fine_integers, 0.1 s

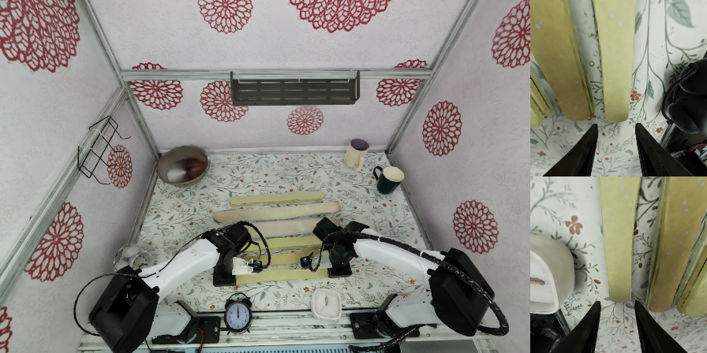R 164 -166 43, 0 0 -100, 100 5 -1, 45. L 147 188 43, -1 1 -100, -100 -4 1, 46. Camera -119 70 892, 63 -2 -77, -3 -100 0
16389,-16638,4328,-21667,-22737,99,4532,14677,18783,4265,22648,-21766,-269,4574

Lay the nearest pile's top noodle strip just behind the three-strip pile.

16393,-16643,4329,-21671,-22731,101,4530,14909,18481,3719,22681,-21765,-116,4542
